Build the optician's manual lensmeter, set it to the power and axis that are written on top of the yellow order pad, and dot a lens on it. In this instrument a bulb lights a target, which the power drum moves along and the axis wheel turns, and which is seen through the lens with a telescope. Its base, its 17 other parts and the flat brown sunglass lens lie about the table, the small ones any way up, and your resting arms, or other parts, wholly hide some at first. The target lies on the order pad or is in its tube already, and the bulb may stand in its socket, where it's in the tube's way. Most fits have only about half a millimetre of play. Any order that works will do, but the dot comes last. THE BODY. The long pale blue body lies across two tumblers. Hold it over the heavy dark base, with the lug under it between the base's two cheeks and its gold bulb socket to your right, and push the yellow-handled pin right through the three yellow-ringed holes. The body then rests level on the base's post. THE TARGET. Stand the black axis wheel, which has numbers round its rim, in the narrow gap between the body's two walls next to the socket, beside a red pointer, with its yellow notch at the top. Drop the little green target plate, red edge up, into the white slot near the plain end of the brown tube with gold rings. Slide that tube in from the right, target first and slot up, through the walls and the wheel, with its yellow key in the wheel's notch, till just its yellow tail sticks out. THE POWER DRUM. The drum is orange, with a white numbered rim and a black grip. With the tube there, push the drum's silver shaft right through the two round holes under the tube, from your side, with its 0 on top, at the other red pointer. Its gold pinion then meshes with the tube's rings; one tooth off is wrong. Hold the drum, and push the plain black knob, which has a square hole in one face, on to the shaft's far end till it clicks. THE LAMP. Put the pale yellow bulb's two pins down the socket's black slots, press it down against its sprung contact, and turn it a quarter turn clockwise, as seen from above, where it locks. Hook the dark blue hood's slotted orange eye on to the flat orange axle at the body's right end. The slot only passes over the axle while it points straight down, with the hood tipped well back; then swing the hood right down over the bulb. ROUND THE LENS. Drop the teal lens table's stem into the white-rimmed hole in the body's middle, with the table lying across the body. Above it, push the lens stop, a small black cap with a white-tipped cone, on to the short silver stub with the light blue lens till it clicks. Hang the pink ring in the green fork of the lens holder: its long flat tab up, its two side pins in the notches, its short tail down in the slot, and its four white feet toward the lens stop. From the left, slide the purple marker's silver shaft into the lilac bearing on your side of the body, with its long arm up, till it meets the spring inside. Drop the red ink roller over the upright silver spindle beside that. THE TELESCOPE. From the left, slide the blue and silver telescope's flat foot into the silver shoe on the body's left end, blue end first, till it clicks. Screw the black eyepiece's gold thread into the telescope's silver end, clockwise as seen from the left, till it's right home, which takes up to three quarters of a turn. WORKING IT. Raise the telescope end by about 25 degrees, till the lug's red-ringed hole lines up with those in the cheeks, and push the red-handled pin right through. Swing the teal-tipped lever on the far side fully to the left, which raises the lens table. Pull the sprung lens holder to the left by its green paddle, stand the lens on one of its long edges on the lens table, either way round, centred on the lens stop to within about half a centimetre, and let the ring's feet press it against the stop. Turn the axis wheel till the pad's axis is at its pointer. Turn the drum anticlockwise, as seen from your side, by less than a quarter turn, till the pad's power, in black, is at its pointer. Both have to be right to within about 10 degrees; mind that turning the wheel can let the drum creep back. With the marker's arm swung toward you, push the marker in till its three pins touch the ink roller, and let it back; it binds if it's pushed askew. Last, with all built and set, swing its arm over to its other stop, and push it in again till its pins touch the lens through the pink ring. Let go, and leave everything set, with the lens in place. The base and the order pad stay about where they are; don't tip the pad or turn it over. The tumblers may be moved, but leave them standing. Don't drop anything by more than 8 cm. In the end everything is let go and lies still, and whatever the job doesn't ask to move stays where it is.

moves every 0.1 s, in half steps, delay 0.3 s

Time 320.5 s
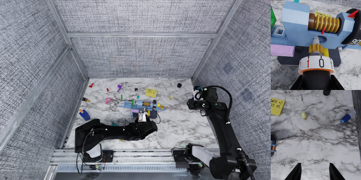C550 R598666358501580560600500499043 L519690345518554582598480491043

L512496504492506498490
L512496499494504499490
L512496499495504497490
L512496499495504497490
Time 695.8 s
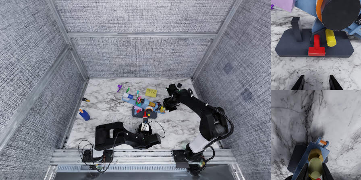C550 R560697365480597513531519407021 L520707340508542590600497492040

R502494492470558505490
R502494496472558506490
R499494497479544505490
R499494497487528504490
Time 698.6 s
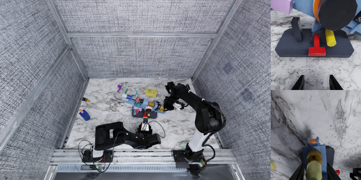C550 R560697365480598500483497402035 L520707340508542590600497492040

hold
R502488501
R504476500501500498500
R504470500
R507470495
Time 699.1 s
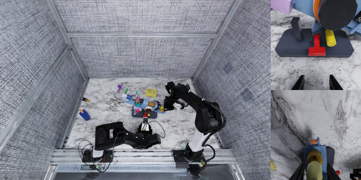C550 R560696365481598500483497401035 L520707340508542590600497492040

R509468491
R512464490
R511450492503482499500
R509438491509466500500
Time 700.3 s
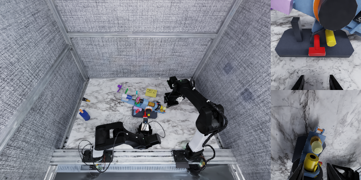C550 R561684366481598502533508406035 L520707340508542590600497492040

R477466497531412505500
R474468498531410505500
R473466500533406506500
R473464500537404506500
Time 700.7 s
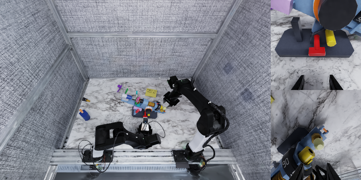C550 R560681365480598504569517430035 L520707340508542590600497492040

R470458500539400507500
R470456502542398506500
R468460501543396504500
R469462504545394505500
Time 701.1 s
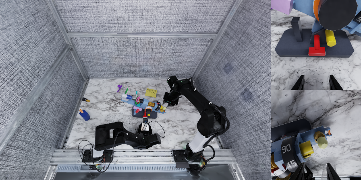C550 R558680364479598505592522468035 L520707340508542590600497492040

R468464506546394503507
R468468506547394504507
R466476505547394504513
R467482503547394504510
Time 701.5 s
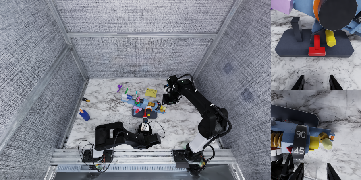C550 R556677364476597508596522518037 L520707340508542590600497492040

R467494499546396502519
R467500499545396501515
R467502499542402502521
R468502501542408502514
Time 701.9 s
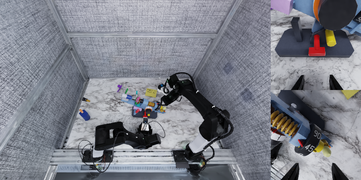C550 R554676364473596513575513564054 L520707340508542590600497492040

R469502499537424503514
R469502499533436506507
R470500502525454508506
R471502503520468510500
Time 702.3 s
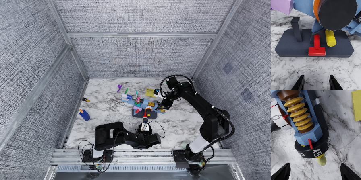C550 R552679364471595514540499592080 L520707340508542590600497492040

R471502503515478510500
R472506501511486510500
R472508501508490511500
R474512502505494512500
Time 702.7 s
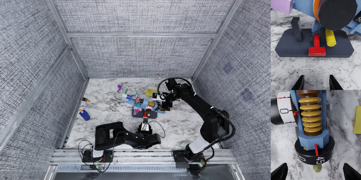C550 R550681365469594516519490598087 L520707340508542590600497492040

R477508501505494512500
R479504501503496511500
R480500499503496511500
R481500497502496510500
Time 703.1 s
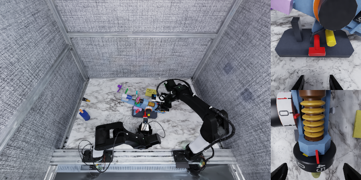C550 R549683365468593517516487598087 L520707340508542590600497492040

R482500495502496510500
R483500493500496509500
R485500494500496509500
R488496498501498507500
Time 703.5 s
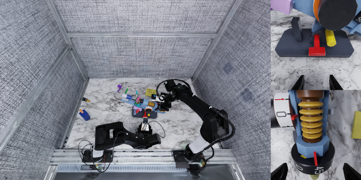C550 R549684366468593518515486598087 L520707340508542590600497492040

R494496499
R496494498
R500494500
R501496498
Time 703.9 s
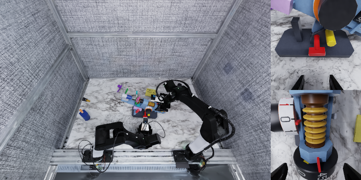C550 R547684365464592517514487598087 L520707340508542590600497492040

R503496499
R503496499
hold
hold
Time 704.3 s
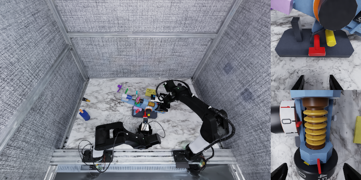C550 R546684365464591517514487598087 L520707340508542590600497492040

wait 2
R497510501
R494518503
R494518503
R492520507
R493522510502502501500
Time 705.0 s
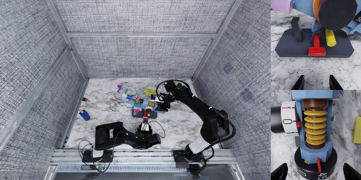C550 R546684365463591518514486598087 L520707340508542590600497492040

R493526510
R491528509
R490524511
R489524512
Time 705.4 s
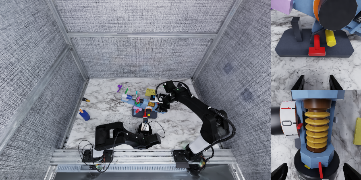C550 R545686365463591518513486598087 L520707340508542590600497492040

R493524510
R495522509
R498522508
R499522506
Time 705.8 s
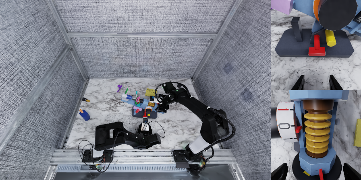C550 R544687366462590520513484598087 L520707340508542590600497492040

R499522506
R500522504
R498518504
R499510502
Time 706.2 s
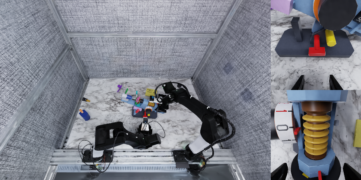C550 R544687366462590520513484598087 L520707340508542590600497492040

hold
hold
hold
hold
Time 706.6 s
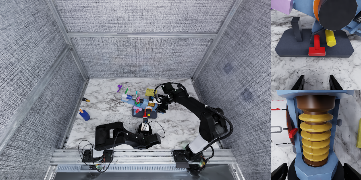C550 R544690366463591518514486598087 L520707340508542590600497492040

R502500501501500498473
R502500501501500498473
R502500501501500498485
R502500501500500500487
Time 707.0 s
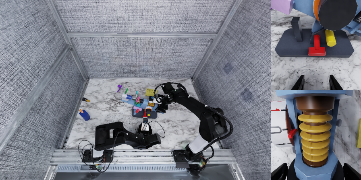C550 R544690366463591519514486598081 L520707340508542590600497492040

R502500501500500500487
R502500501500500500487
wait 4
R501498507509502500490
R501496512517506498490
R502496514519506499490
R501496507517506498490
R502498501514508498490
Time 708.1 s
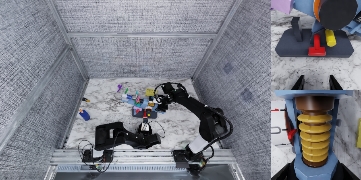C550 R544690366463591519514485598074 L520707340508542590600497492040

R500498500512506499490
R502498501510504498490
R500498500505504498490
hold
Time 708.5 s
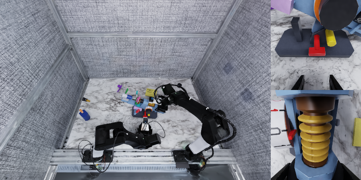C550 R544690367464589526517479596074 L520707340508542590600497492040

hold
hold
hold
hold
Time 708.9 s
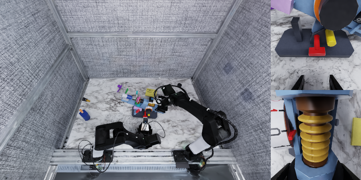C550 R544690367464589528517477596074 L520707340508542590600497492040

hold
hold
hold
R502500501500500500516
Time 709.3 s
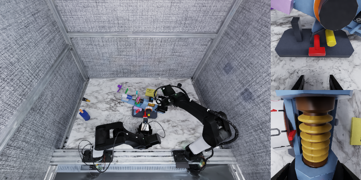C550 R544690367465589529518476595074 L520707340508542590600497492040

R502500501500500500516
R500498500500498500512
R497494501
R497494501
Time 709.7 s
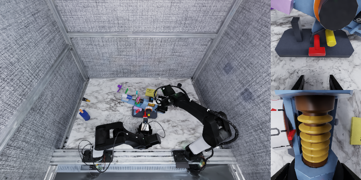C550 R544690366465589529518476595082 L520707340508542590600497492040

R497494501
R497494501
R496494500
R496494500
R496494500
R496494500
R497494501
R497496501
R497496501
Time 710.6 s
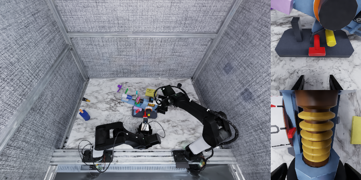C550 R544691366466589529518476595088 L520707340508542590600497492040

hold
hold
hold
hold
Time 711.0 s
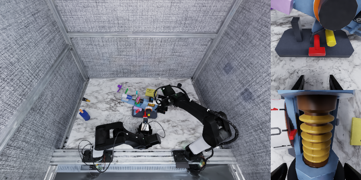C550 R544690366465589529517476595088 L520707340508542590600497492040

R508488497 L495480488497500501500
R514476494500502500500 L489458474496498503500
R516466490 L464422461493496505500
R520460488 L446396452491492504500
R524448483 L409396459485482512500
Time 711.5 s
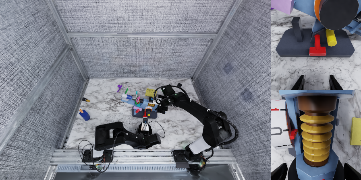C550 R544690366465589529517476596088 L520706339507542590600498493040

R527440478 L378414470479474523500
R522456480 L349450487469466533505
R515476485 L332474494459462540505
R509498487 L322496509451456538506
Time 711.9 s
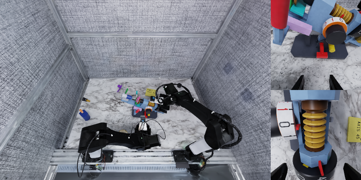C550 R546683365465589530518475595088 L514689333505546589600495497040

R506504492 L324506512444454534500
R506502497 L333516512440456525506
R505502498 L343518511437460517500
L351520508437464508506
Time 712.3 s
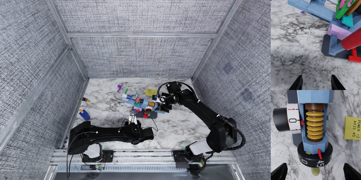C550 R548679363464589530518475595088 L491684336482559578598508517046

L357522506436468501500
L364524506437474492506
L371526505439478484500
L380522510446480474506
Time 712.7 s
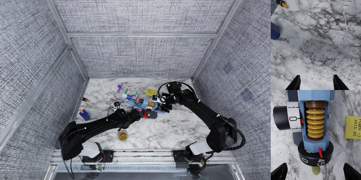C550 R548679363465589529518476595088 L465685342460576552589518542053

L388516516454482467500
L393514523463484458505
L397518530468484454500
L397520532477486449506
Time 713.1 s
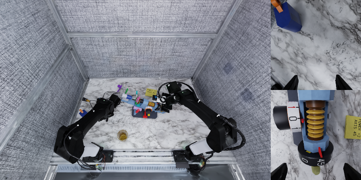C550 R548679363465589529518476595088 L439688345458589520578524557060

L399518538485484447500
L400516536495484445506
L401514539502482445500
L447510524503492459500
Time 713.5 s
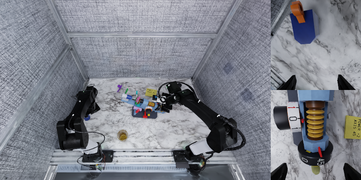C550 R548678363465589529518475595088 L416690350475597501570518570067

L493506514503502472500
L528502503500508482500
L529500504500508487500
L521500502498504490500
